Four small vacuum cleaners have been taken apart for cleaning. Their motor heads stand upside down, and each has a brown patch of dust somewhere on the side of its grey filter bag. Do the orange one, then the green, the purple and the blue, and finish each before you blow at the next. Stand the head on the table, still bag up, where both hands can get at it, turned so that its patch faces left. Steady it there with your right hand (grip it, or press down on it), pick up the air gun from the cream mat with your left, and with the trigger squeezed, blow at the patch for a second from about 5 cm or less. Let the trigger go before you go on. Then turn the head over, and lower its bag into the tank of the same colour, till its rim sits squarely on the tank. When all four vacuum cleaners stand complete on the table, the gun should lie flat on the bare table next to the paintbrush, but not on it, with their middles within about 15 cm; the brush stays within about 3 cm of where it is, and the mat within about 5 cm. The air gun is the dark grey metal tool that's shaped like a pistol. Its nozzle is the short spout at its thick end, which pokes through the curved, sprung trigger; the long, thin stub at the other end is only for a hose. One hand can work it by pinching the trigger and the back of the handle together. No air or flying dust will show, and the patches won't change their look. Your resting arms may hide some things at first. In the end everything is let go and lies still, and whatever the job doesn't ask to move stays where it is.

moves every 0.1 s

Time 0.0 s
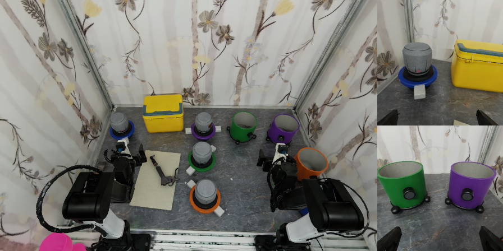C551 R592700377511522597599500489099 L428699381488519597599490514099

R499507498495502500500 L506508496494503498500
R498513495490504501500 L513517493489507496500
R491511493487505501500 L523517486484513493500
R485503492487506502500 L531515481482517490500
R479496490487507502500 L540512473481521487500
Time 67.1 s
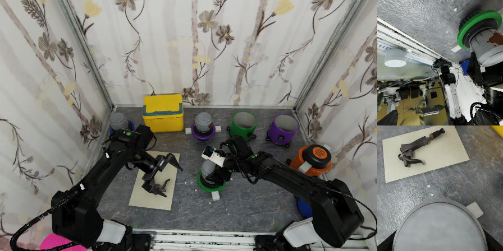C551 R519698350438576518536507593088 L484671325573562471551479583099

R484460494510479511490
R483459501510484513490
R482457506510489514490
R482456508510492514490
R482456509509493514490
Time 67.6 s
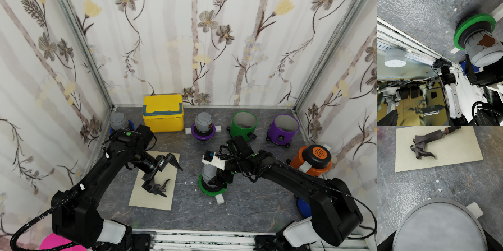C551 R520699347437577511524506597088 L484671325573562471551479583099

R482456509509494514490
R481456509509494514490
R482456509509495514490
R483458509508495513490
R487466506507496511490
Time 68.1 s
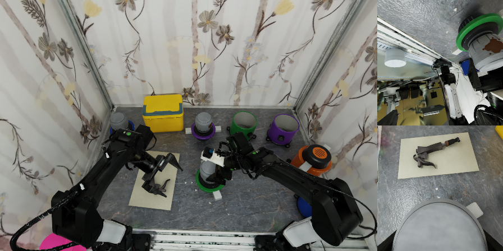C551 R517693349432572512521504598088 L484671325573562471551479583099

R491476502505497508490
R495486499503498505490
R498493499501499503490
R499497500
hold
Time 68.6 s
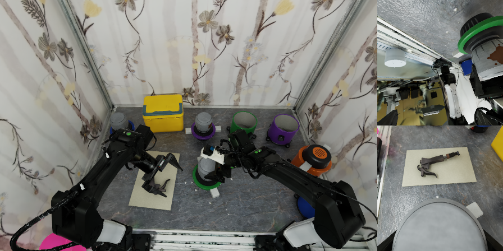C551 R515689349427568512518502598088 L484671325573562471551479583099

hold
hold
hold
hold
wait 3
R499504492501494500490 L493508504506505505500
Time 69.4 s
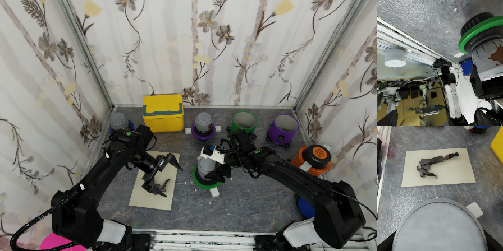C551 R515688350427567512518502598088 L484671325573562471552478583099

R498508485502487500490 L486517508513511510500
R498516481502484500490 L476529519521519517500
R499526478500484500490 L467539527527525523500
R501534480497488498490 L461544535531531528500
R503540483495492497490 L457546539534534530500
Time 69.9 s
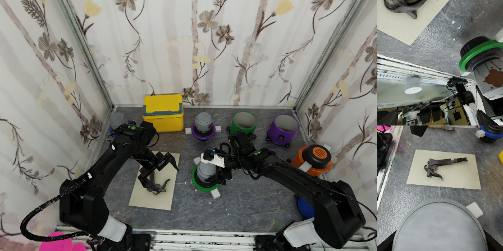C551 R514689347424565507506496600088 L477680332555579473571473565099

R503538487494495497490 L456545545535537531500
R501535490495497497490 L456545548536538532500
R501531491495497498490 L460546550534537531500
R501529492495497498490 L464549548532536530500
R501527491494497498490 L474552534523526523500
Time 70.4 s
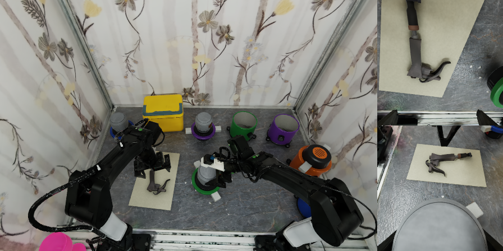C551 R515695346425565506504496600088 L462698347514599494598487517099

R502527490493498497490 L482552522515518517500
R502525489493498497490 L490542512508510511500
R502524489493498497490 L494531508505506507500
R502523489493498497490 L497518507504504504500
R502523489493498497490 L497510506504503503500
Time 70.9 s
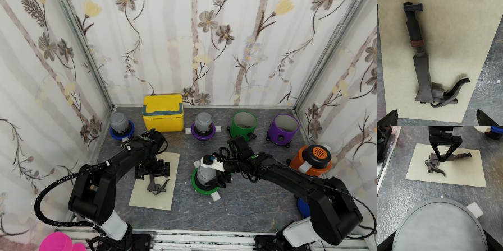C551 R514696346424565506504495600088 L459710349505600498600495506099

R503524489493498497490 L497506504503503503500
R503524488492498497490 L497506502502502504500
R503521489493498497490 L496506501502502504500
R502513492495498498490 L496506501502501504500
R501505494498498498490 L497505500501501503500
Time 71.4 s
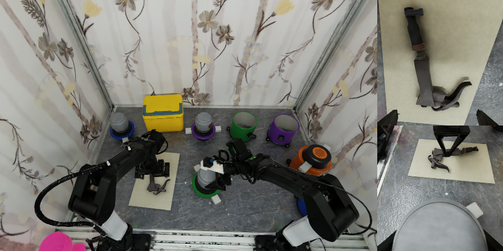C551 R515700344425566502502499600088 L459711350503600500600497505099

R502505495498499498490 L499503500
R502505496498500498490
R503505497497500498490
R503505497497500498490
R503505497497500498490
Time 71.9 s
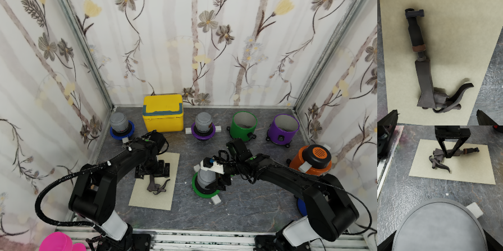C551 R515700344425566502501499600088 L458712350502600501600498504099

R502505497497501498490
R502505497497501498490
R502505498498501498490
R503505498498501498490
R503505498498501498490
R503505498498501498490
R502504498498501498490
R502504498
R502504498
R503504499
R503504499
R502504499
R502504499
R502503499
R502503499
R502503499
R502503499
R502503499
R502503499
R502503500
R502503499
R501503499
R501503499 L501505502502507499500
R502503500 L502510504504513499500
R502503500 L502521503503512499500
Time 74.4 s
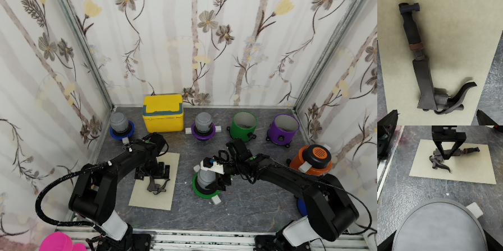C551 R515700344425566501502500600088 L458715349501600500600499499099

R501503499 L502529503503509499500
R501503499 L502529505502506499500
R501503500 L502526506502504500500
R502503500 L504515512504502499500
R502503500 L504509514504501499500
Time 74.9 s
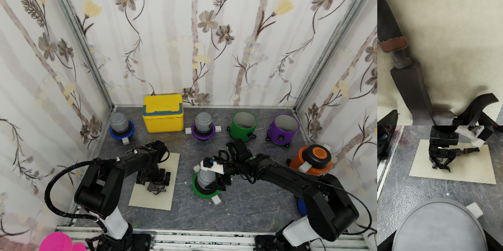C551 R515700344425566501502500600088 L458725347501600497600499493099

R501502499 L503503512504501499500
R501502499 L502501510503501499500
R501502499 L502498509503501499500
R502502500 L501498508503501499500
R501502500 L501498508503501500500
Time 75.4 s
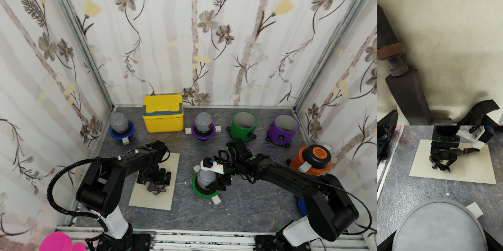C551 R515700344425566501502500600088 L458726348501600498600499493099

R501502500 L501498507
R501502499 L501498507
R501502500 L501498506
R501502500 L500498506
R501502500 L500498505
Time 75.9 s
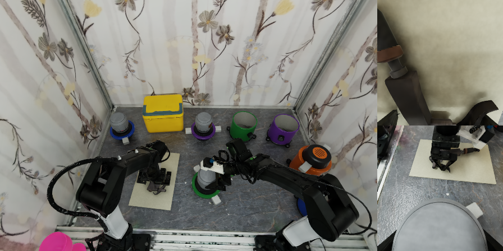C551 R515700344425566501502500600088 L458726349501600499600499492099

R501502499 L500498504
R501502499 L500498503
R501502499 L500498503
L499499502
R501501499
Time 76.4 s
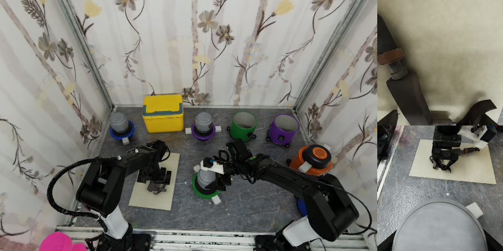C551 R515700344425566501502500600088 L458726349501600499600499492099

hold
hold
L500500500500500500460
L500500500500500500460
L500500500500500500460
L500500498499500499468
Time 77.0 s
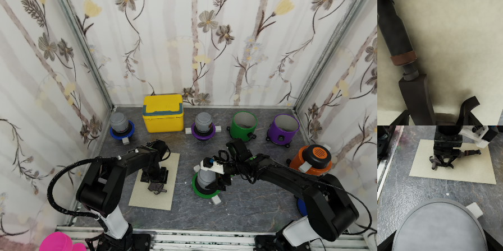C551 R515700344425566501502500600088 L458726350501600501600499491070

L501500498499500499476
R500501499 L501500498499500499476
L501500498499500499476
L501500498
L499491492496500500490
L497482486494500501490
L504463488492499501490
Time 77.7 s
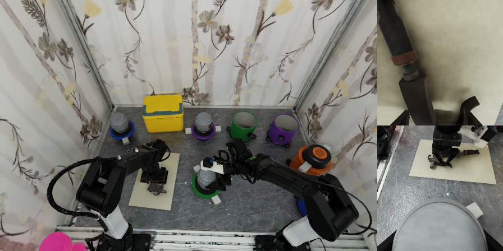C551 R515700344425566501502500600088 L458725349500600498600499491069

L512446494492498501490
L525440505492497501490
L534445507489498501490
L537459502484498503490
L535471497481497505490
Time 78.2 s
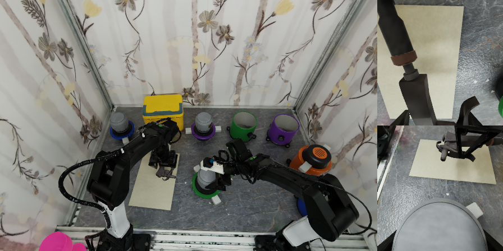C551 R515700344425566501502500600088 L472704358501600492600498491069

L536481497485496504490
L537485501489496503490
L528495495492497502490
L518503490493498503490
L505505485493498503490
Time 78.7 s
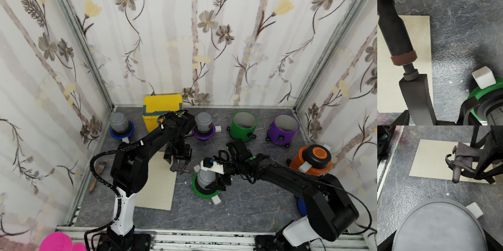C551 R515700344425566501502500600088 L486702361500599484600499491069

L500502488495498503490
L498499492496498502490
L497498492497498502490
L497498493497498502490
L498498493497498502490
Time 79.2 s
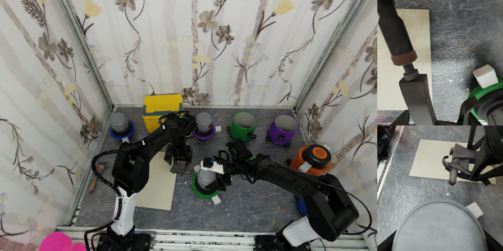C551 R515700344425566501502500600088 L486702360499598482600500492069

L498498494497499502490
L499498495
L500499497
hold
hold
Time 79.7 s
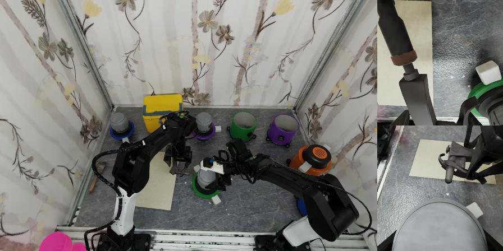C551 R515700344425566501502500600088 L485702359497598479600501493069

hold
hold
R501501499499500500514
R501501499499500500512
R500501499499500500510
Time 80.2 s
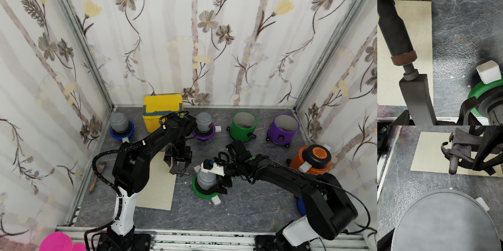C551 R517704342428569499503504600098 L485702359497598479600501493069

R495490504503499504500
R493487506504499505500 L501492492495495493490
R493487506504499505500 L501484484489491487490
R498482501502498504500 L505468475482479478490
R503477496500498502500 L506453470477469472490
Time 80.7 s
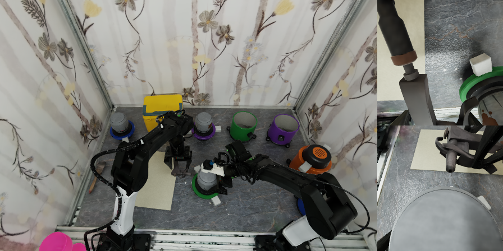C551 R517704342429570499503505600098 L487700355512594469599489504069

R506454500502499504500 L513439466474462467490
R507432507505500506500 L522430462472459465490
R499418513517505515500 L530428461469460463490
R492417515526509522500 L533428463467460462490
R490439505526511523500 L529434468468465465490
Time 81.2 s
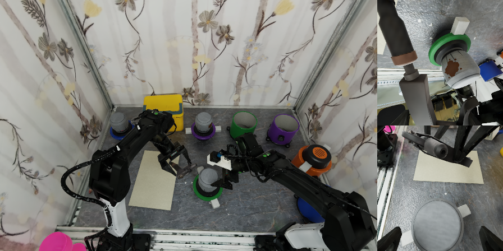C551 R520685342423563509509497600098 L492680343560570460576467556069

R487455504525513523500 L525438474471469467490
R485465506524514523500 L519450482479478473490
R485463509526515524500 L513461487485485478490
R485456512528516527500 L509472495491491484490
R486450512529517529500 L506480498495494487490
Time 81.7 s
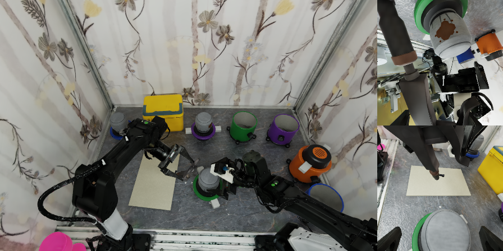C551 R517684336415545529523482596098 L497669336580548464554470578069

R487447511529517530500 L504483500498496489490
R489445510528517530500 L503484499499497490490
R490443509527517530500 L502483499500498490490
R491442508526516531500 L502483498500498490490
R486451510521513526500 L502485498500499491490
